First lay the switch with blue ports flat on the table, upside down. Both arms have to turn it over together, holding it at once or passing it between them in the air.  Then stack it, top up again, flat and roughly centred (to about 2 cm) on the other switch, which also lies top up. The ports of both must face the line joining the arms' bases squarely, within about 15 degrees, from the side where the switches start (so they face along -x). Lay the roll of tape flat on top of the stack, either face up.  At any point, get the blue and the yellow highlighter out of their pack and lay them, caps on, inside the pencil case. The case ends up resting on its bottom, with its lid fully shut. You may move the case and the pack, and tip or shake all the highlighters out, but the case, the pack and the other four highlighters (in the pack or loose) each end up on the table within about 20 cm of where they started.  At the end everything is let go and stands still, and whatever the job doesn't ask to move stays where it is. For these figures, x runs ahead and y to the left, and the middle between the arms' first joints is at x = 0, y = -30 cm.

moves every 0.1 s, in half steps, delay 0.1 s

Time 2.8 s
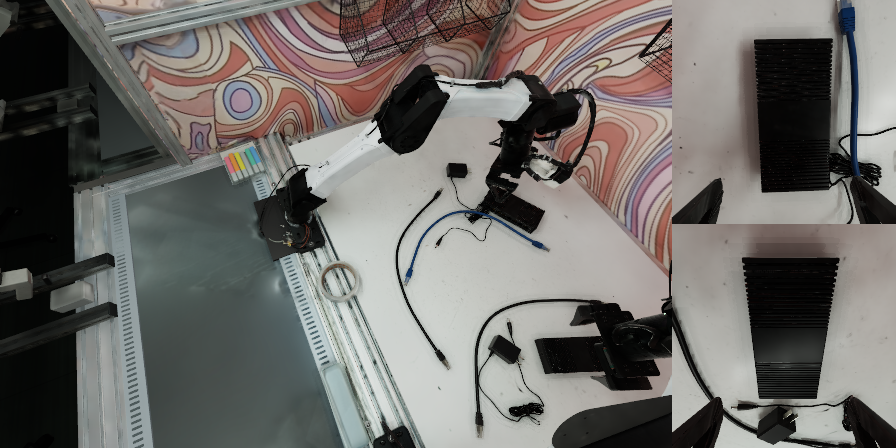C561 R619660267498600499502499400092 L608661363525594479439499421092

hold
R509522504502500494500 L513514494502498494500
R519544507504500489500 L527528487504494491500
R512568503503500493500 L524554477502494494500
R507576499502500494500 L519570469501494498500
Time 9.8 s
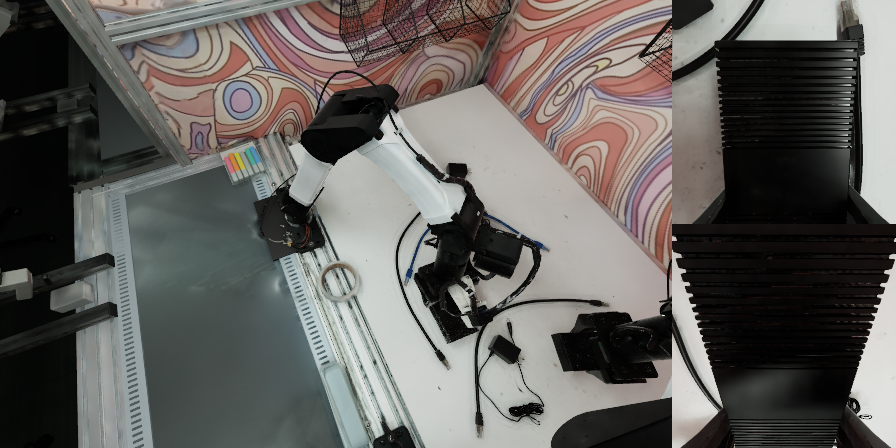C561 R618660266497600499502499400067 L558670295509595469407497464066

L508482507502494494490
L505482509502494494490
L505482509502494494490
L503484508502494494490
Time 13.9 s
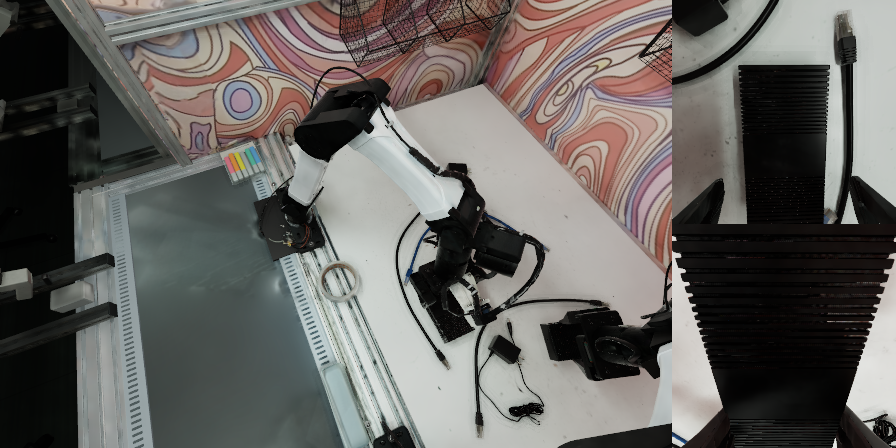C561 R611656274507594533518531407067 L558664294512594469408499461089

R447378621610428423490 L519410516438476477500
R441390616605424419490 L523390539418466469500
R434398607601420413490 L525368557402466459500
R428392600602418407490 L532346554395472445500
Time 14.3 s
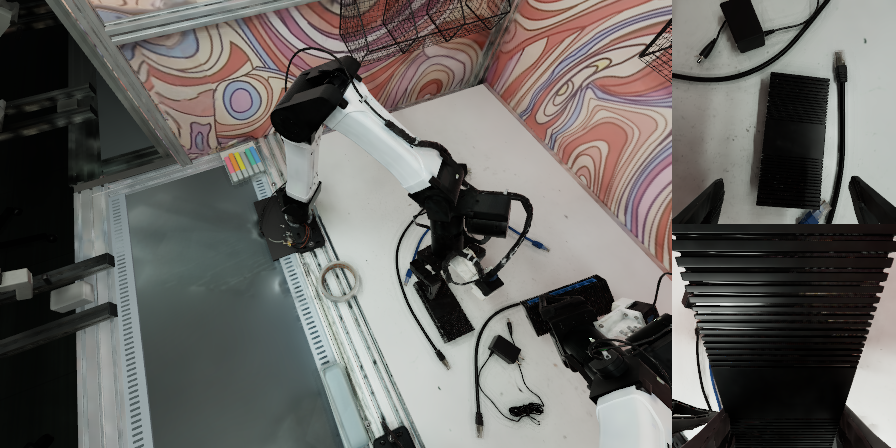C561 R599649286512567573554557438067 L559654303529580447417493445089

R422390592600416400490 L527344550396490432500
R417390583602416395490 L518348552401502424500
R408410573598414395490 L511366543417520422500
R399440565594412395490 L501378535433534419500
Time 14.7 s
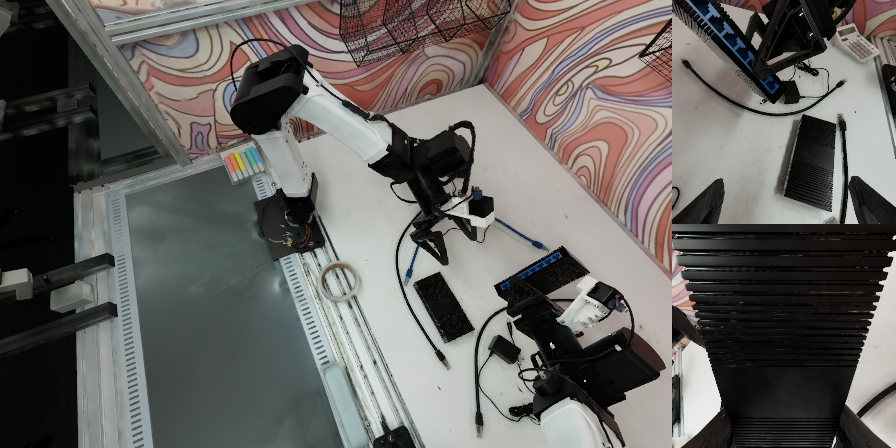C561 R589644297500533594585550482067 L564641315554537425423486438089

R395474559584414402490 L504406521452548425500
R393492552578416408490 L505442519468554435500
R412496542562434426490 L509472514478542457500
R438494531548452446490 L515478510488530471500
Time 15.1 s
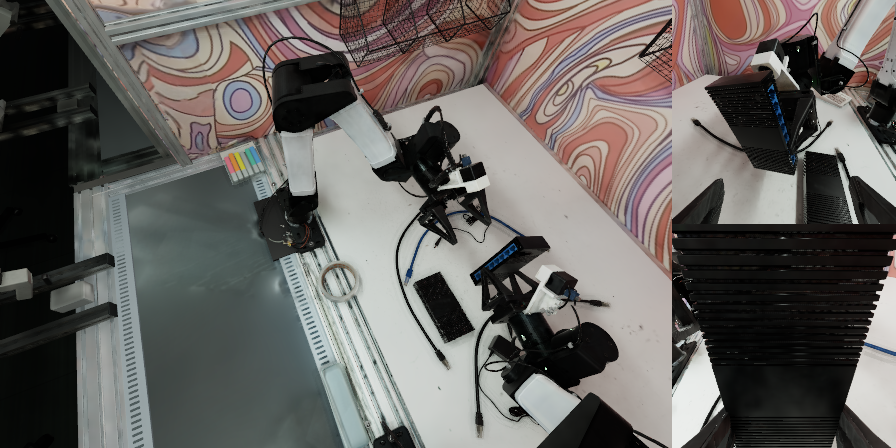C561 R578653306472512595594526524067 L569638320545507411412488454089

R467462517538472459490 L509462504496518473500
R484450507532484468490 L503462503501510477500
R486458499522490477490 L494472504500506483500
R486472497516494483490 L495480507501504487500
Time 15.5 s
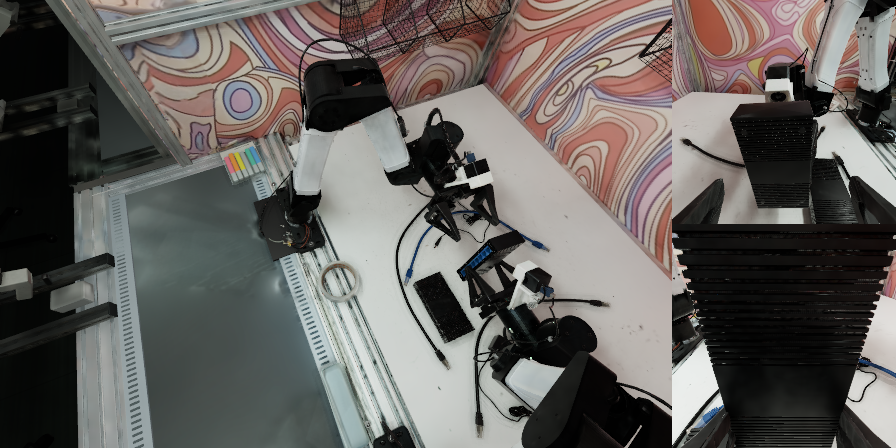C561 R575651308464505593593511535067 L570635319539502408408494461089

R488478497512496487490 L497484507502502490500
R490478498512496487490 L500486506501500492500
R490480498511496489490 L500488504501500492500
R493484497507498492490 L499490502500500494500
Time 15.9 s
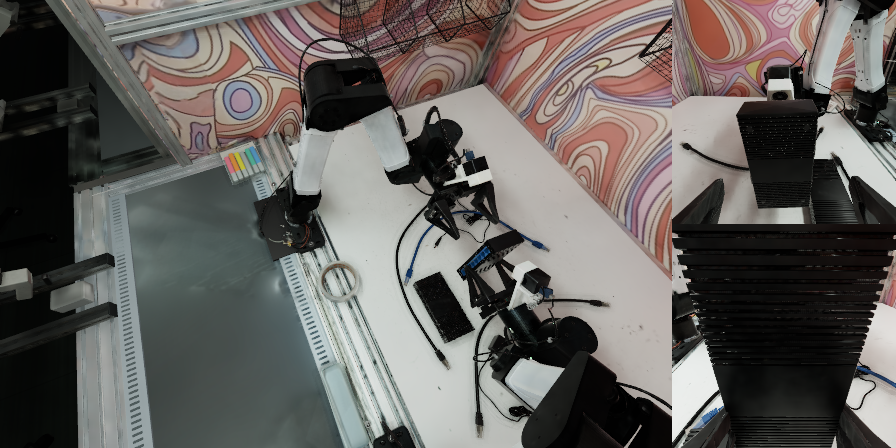C561 R575650308463503593593507537067 L570634320538501407408496462089

R494488498506498496490 L499492502
R497494497 L499496502
hold
hold
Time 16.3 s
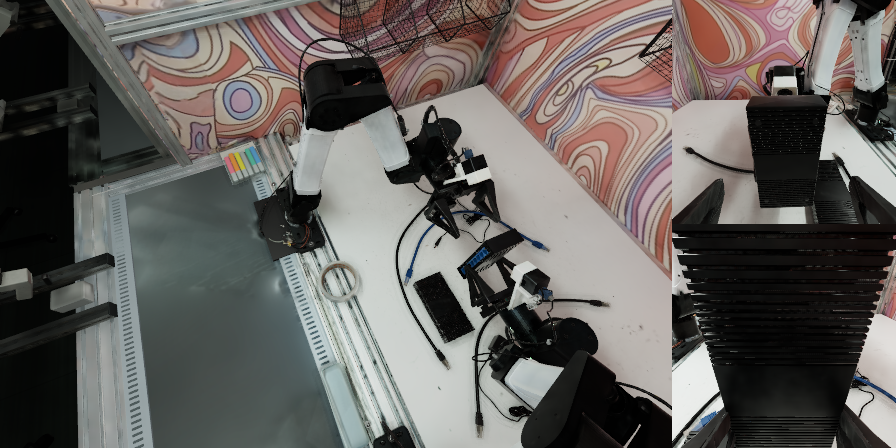C561 R574648308462501592592502538067 L570634320538500407407498462089

hold
hold
hold
hold
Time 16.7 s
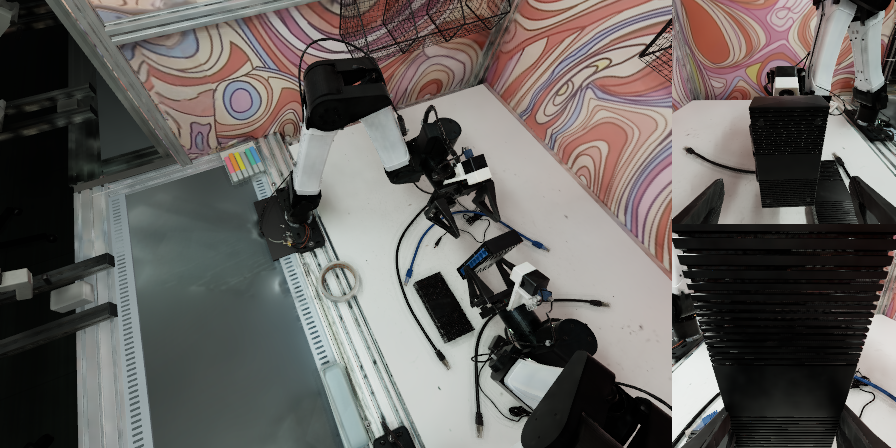C561 R574648308462501592592503538067 L570633320538500407407498462089

L510502491501494498500
L521504480501490496500
L529512455501490496500
L532520431501492496500
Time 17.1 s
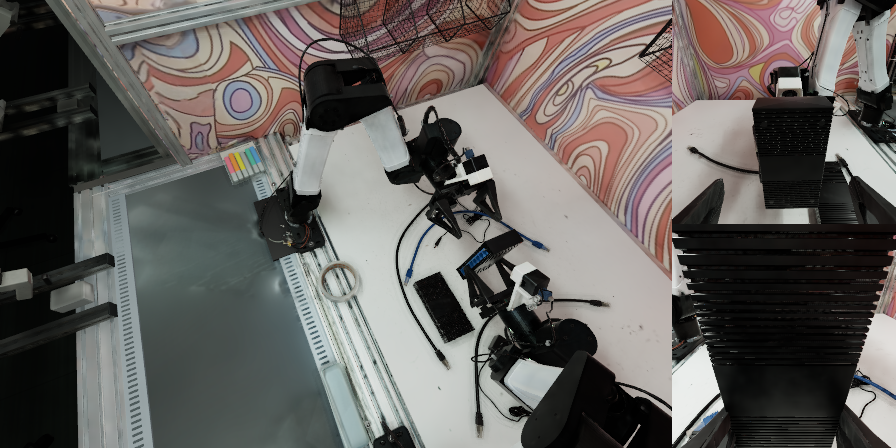C561 R574648308462501592592503538067 L571633318540500408408499460090

L528526429503496499500
L526526441503498499500
L519518469
L512514486503496499500
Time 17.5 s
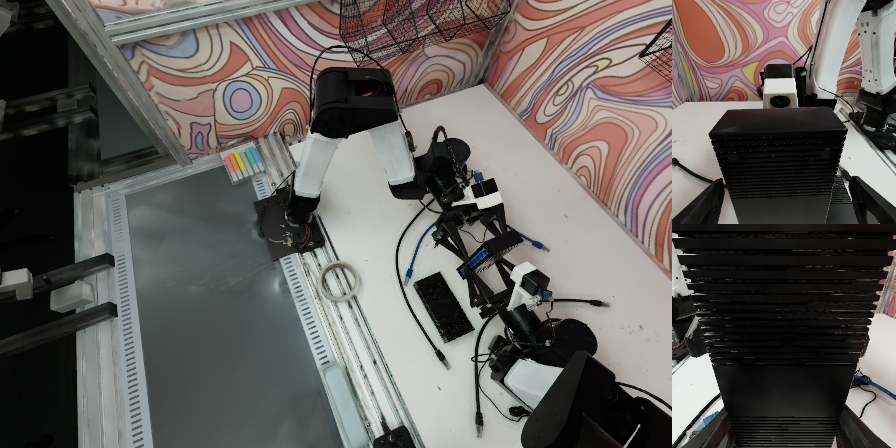C561 R574648308462501592592503538067 L573636308538500408408498462090

L509512495
L506512496
L504512495501498498465
L504510495501500498465
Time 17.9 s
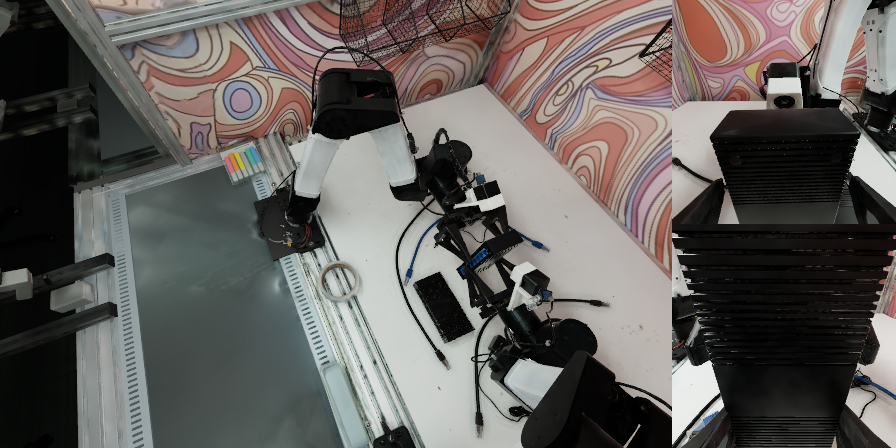C561 R574648308462501592592503538067 L574636308539500408408499461074

L504510495503500499481
L504510495503500499489
L504510495503500499489
L504510495503500499489
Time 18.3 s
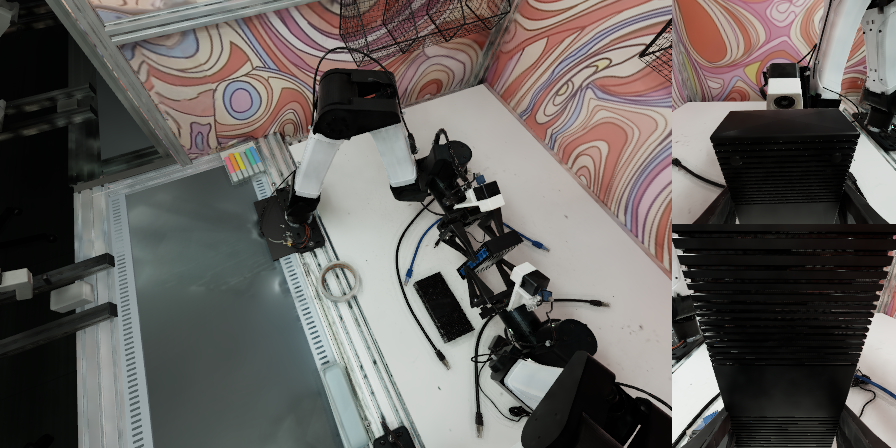C561 R574648308462502592592503538067 L574636308539500408408499461066

R497500501497498501526 L501510496
R493502501497496501526 L501508498
R497506486494496504519 L503514499501498507490
R501512470491494505500 L504508506501494509490
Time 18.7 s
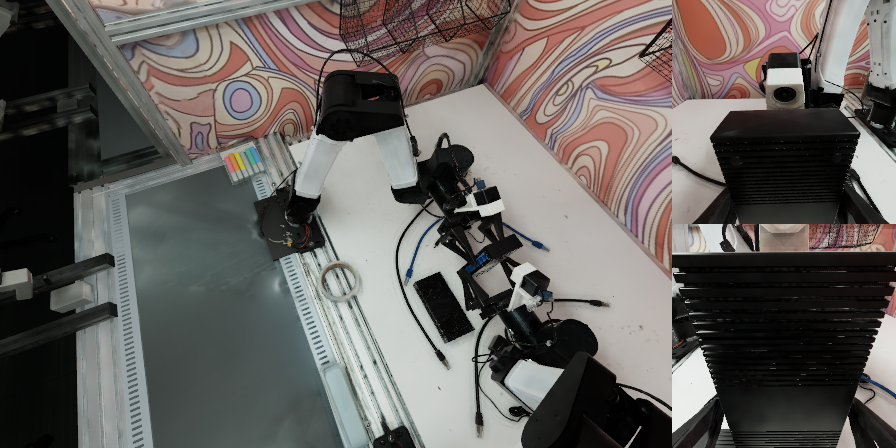C561 R574648308462502592592504538091 L575639307539502408408499460066

R514522439481502516500 L507520516506484524490
R523534415470510527500 L506532522511474537490
R495540405449526546500 L496532531525464551490
R459546408430534562500 L482524540538458556490
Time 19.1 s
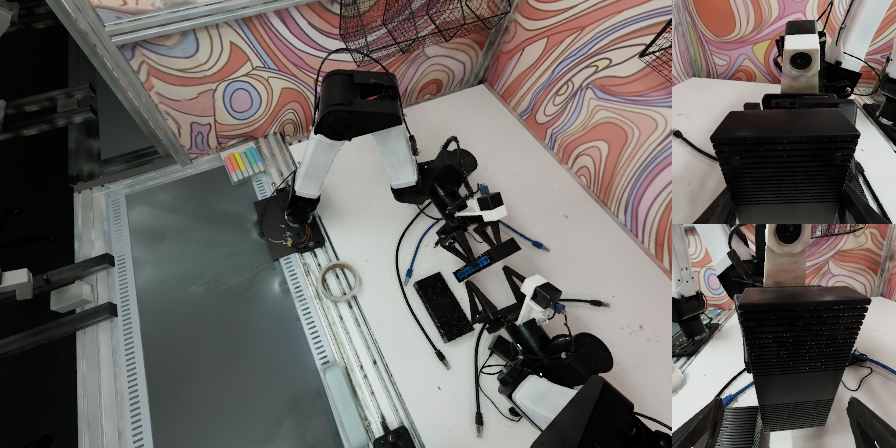C561 R577649297467509594593518531091 L577645309548514413414488451066

R411548411414538569500 L470522542552462558490
R389554412405538572500 L468530543562466559490
R375566403394534565495 L470536544578480563490
R372576389387532562495 L464540546588490565490
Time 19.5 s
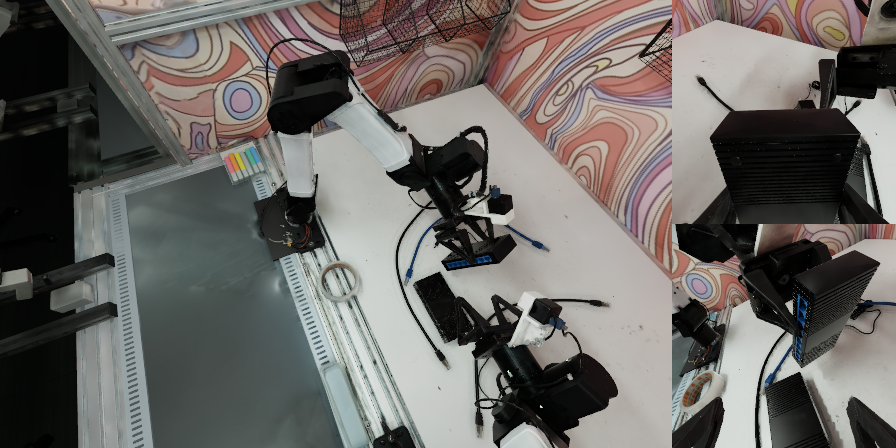C561 R562645286477532592589546506090 L575646313553550431426486434066

R374576372380526547485 L466542542596506566490
R376560364377518533488 L467552539600518568490
R382540364382502509481 L470572533601530571490
R391536364386490493487 L468572530600538568490
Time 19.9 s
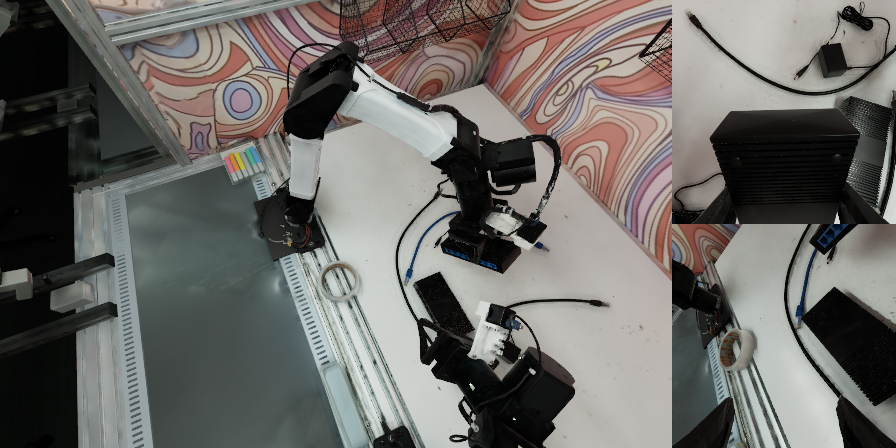C561 R541648273473568569582554478070 L578650313530587461422499437066

R403542371397474476482 L482566519588542559490
R418540381411464464488 L496558509576544552490
R428540394427448451481 L506542500551532535490
R431538403441438444487 L512528498530520521490
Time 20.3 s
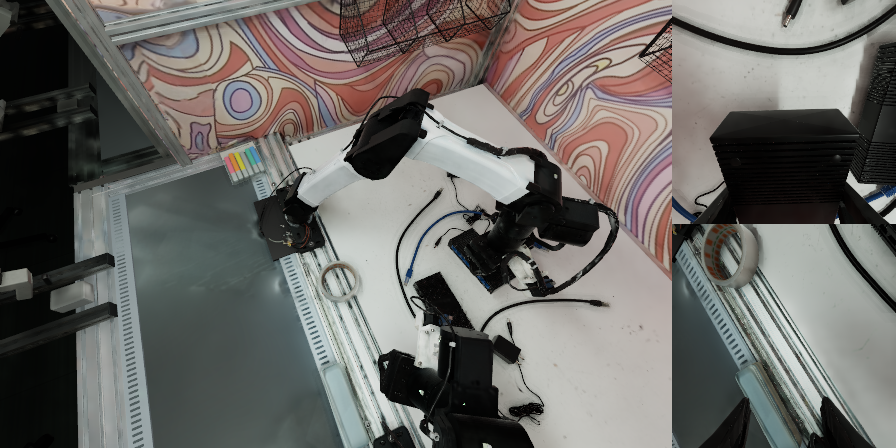C561 R521652257473592527593532483047 L585662309505600494409502459066

R434534411457428442482 L494506509516506513490
R437530421469426442489 L486488514510498508490
R455522441481440456489 L481484516505494509490
R468516457487456469495 L481486514503492508490
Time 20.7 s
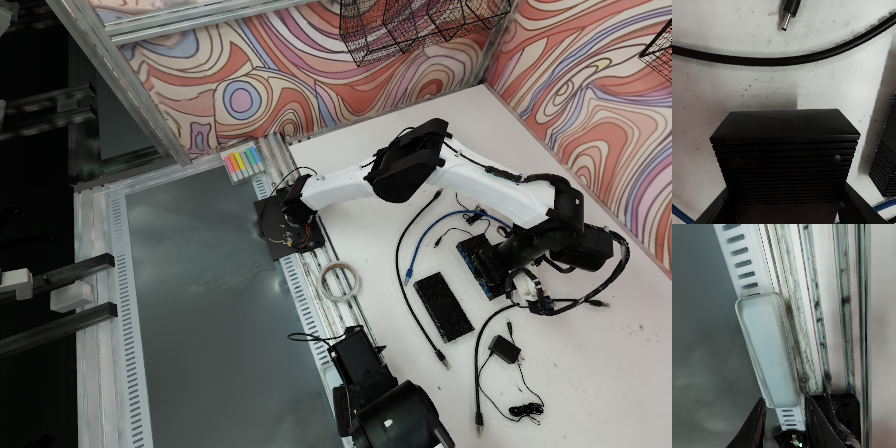C561 R506657243492600501596508526028 L586664309502600500406502465066

R494508478493480480500 L485486511502492505490
R504502489495492485500 L487488510500492504490
R510498496496498490500 L488490508500492504490
R512498496496498490500 L493490506499492502490
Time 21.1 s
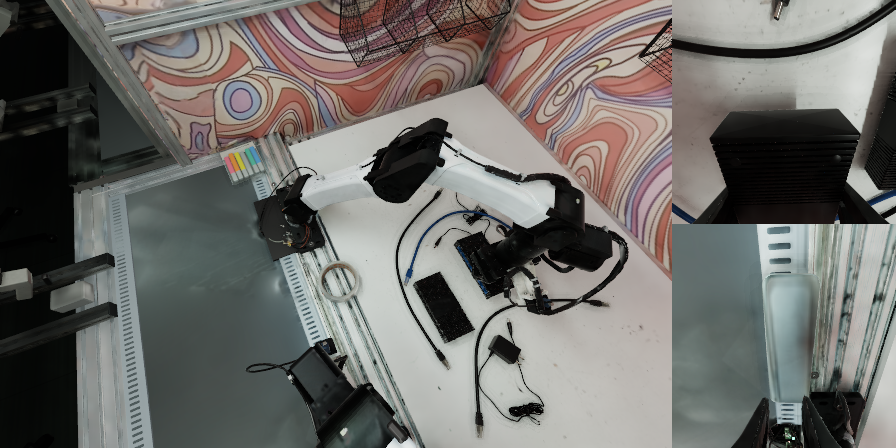C561 R504658241496600500594504533026 L585664309500600501406500465066

R512498496495498491500 L496490505499494502490
R512498496495498491500 L499490502
R510500497495498491500 L501490498
R508500497496498494500 L501492496
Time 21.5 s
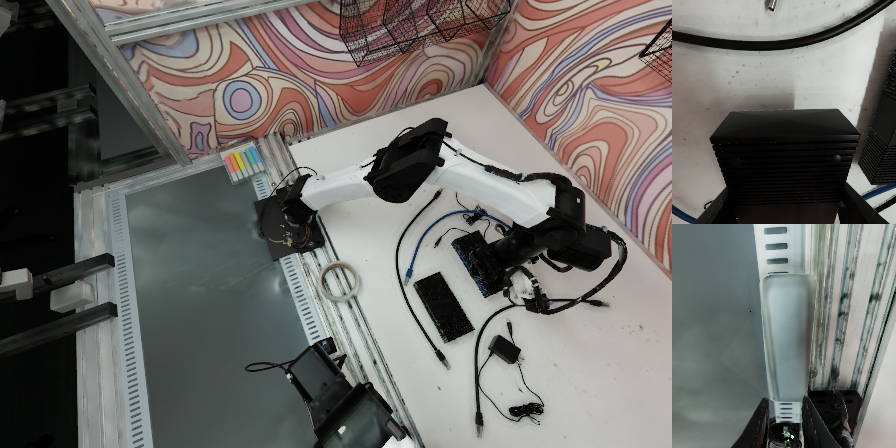C561 R505658241498600499595502532026 L584663310498600502407499463066

R505500498 L501494498
R503500497 L501496498
L501496498
L501496498
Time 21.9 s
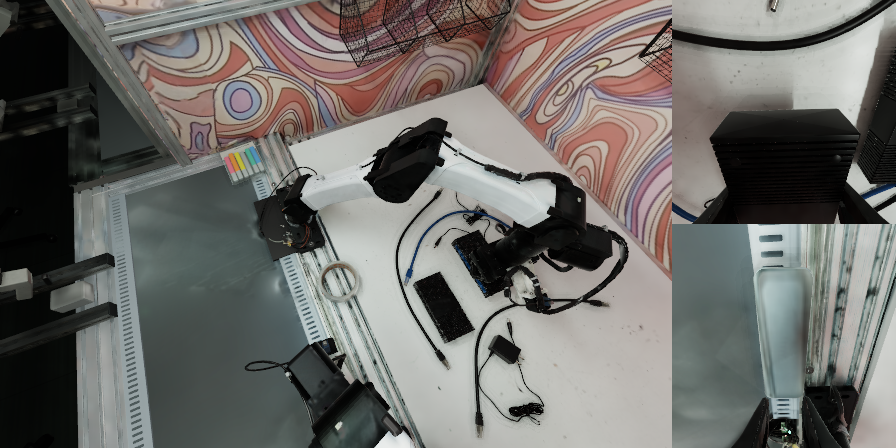C561 R505658241500600497594500533026 L584663309498600502407499463066

L501496498
hold
hold
hold
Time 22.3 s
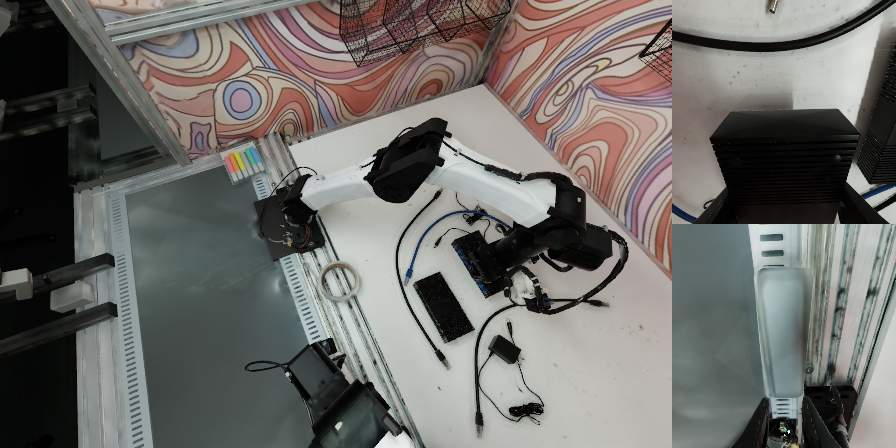C561 R505658241500600497594500533026 L584663309498600501407499463066

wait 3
L512514492498500495490
L521532485497500492490
L519548486497500492490
L510564491499500497490
L498562499501498503490
L498550499503498503490
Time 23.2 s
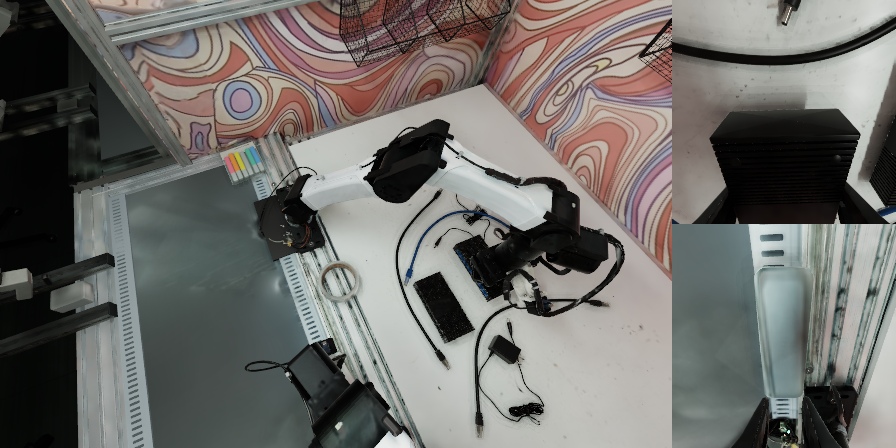C561 R505658241500600497594501533026 L585668309501600500407501463066

L496540500
L493536501502498505490
L490534503503500508490
L491532501504500506490
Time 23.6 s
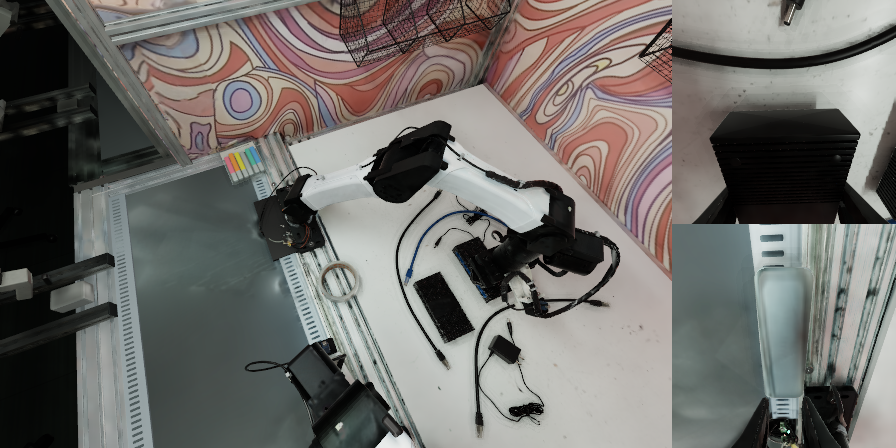C561 R505658241500600498594501533026 L586669308502600500407502463066

L493530501502500505490
L493530501502500505490
L488530504503500508519
L483528504504500510519
L480510507504500510516
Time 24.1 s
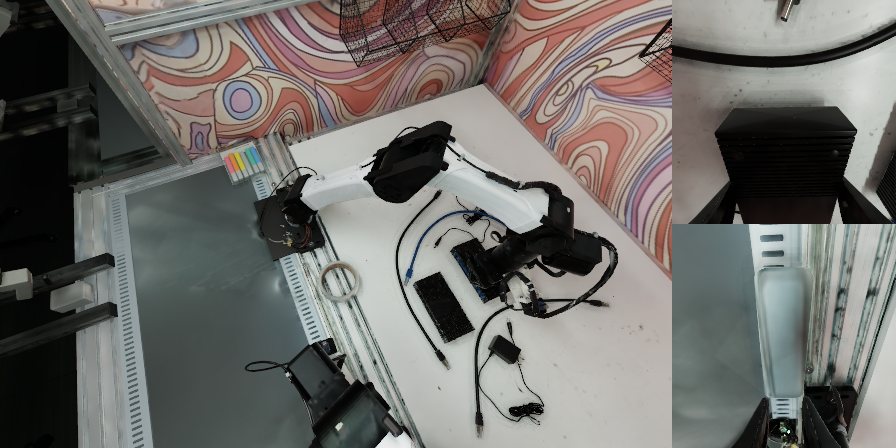C561 R505658241500600498594501533026 L586670308501600500407501463084

L475494507506500513500
L484464509503500508505
L500434506502500501500
L496432531499496491500
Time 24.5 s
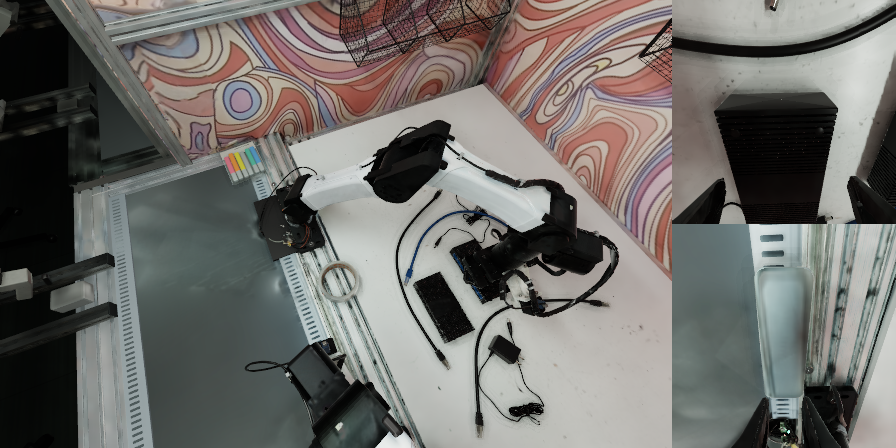C561 R505658241500600498594501533026 L585665309500600501407500463089

L483442558496492488500
L438468602499488491500
L424478631498484488500
L411490637501482487500
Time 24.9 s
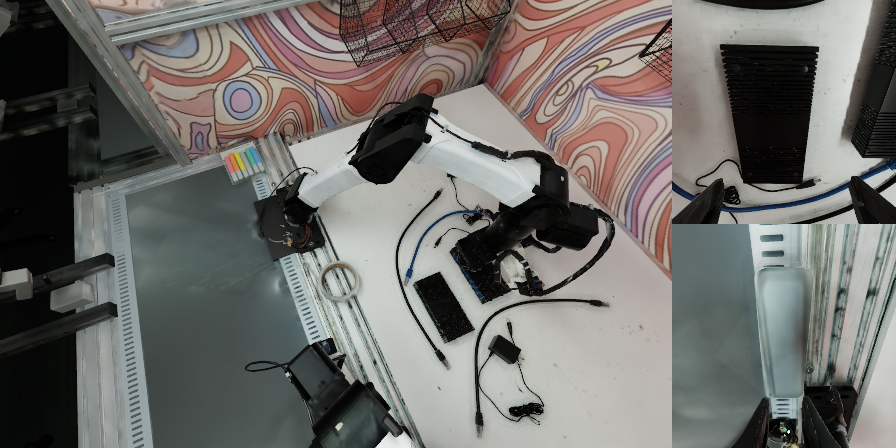C561 R505658241500600498594501533026 L574659322501600500410501456090

L411496626501484487500
L399502617503484488495
L387506616504484491495
L370506614505482493495
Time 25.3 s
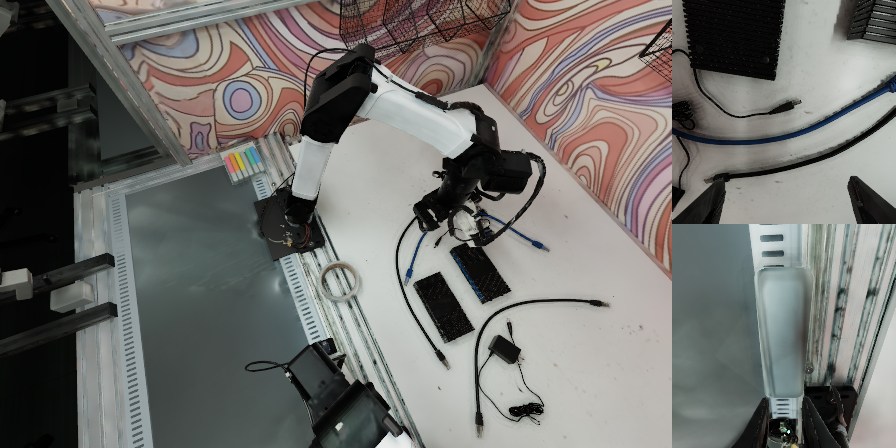C561 R505658241500600498594501533026 L554658342503600500417503445085

L361506610507480494500
L356508595508478497500
L354512584507478499500
L352512579509472499500
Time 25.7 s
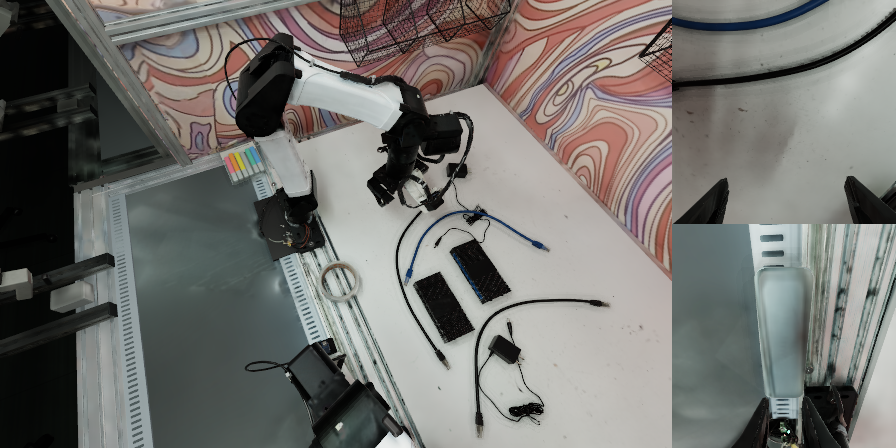C561 R505658241500600498594501533026 L531657359509600502428508432083

L346514578509464499500
R497514507 L350512591514452497494
R494528515 L359510601517444496494
R492540520500498500500 L363510611522438498495
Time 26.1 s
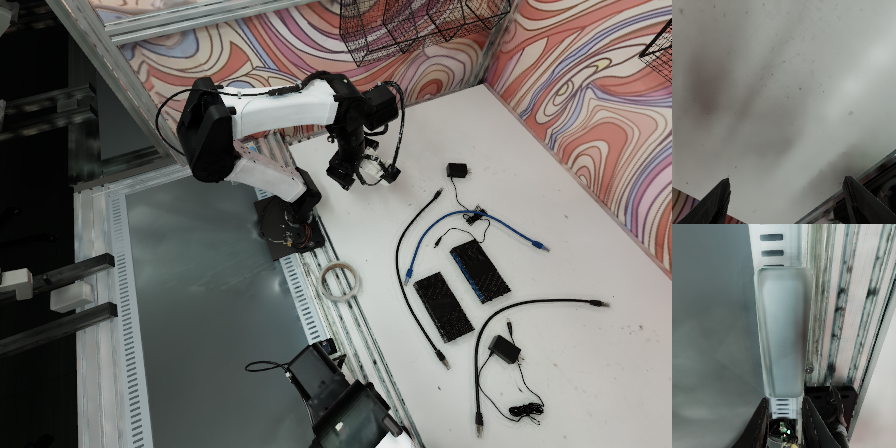C561 R505659241500600497594500533026 L507657374514598513455518412078

R489546528 L364510614523436501500
R488536523 L362512608523440503500
R489524517 L366508608525446503500
R491522512 L360508603524454505500
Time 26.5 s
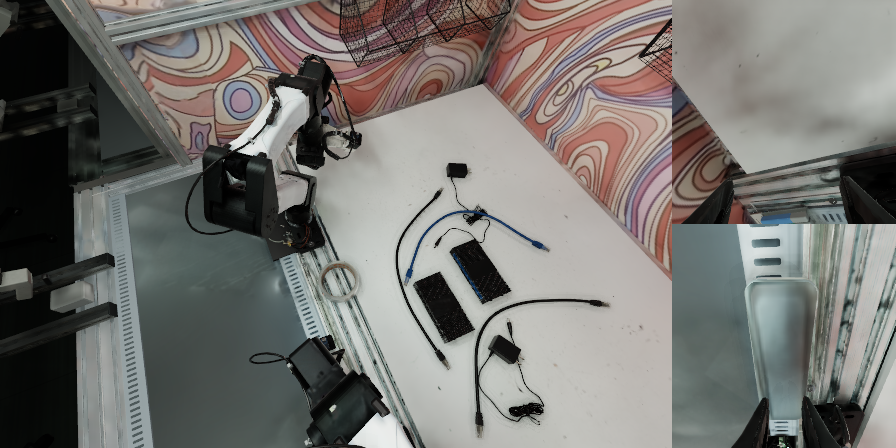C561 R505665243501600497594500533026 L482657391503595530501530404076

R494528509 L350510601520456508500
R498534506 L346514583516460509494
R498536506 L346510572513464510494
R495528507 L383502555512476509500
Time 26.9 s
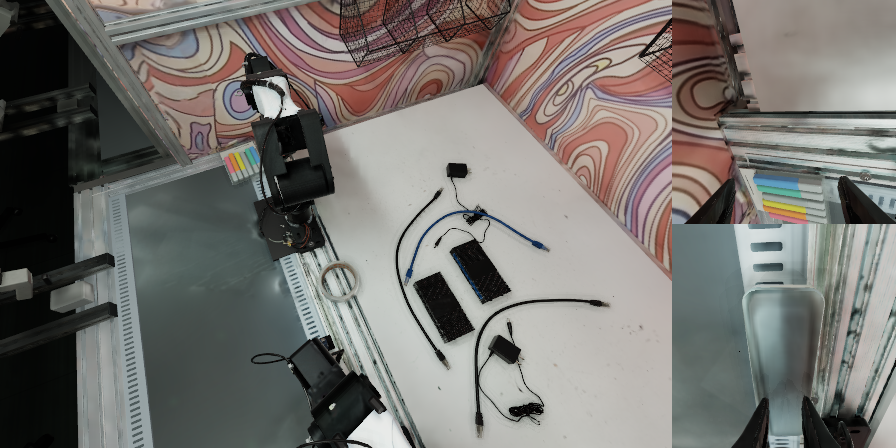C561 R505669243501600497594500534026 L458662399492596528530529409071

R495522507 L416492542512486507500
R495514507 L455490532510496506500
R498510506 L478494523507502503500
R498508506 L487494521506502502500
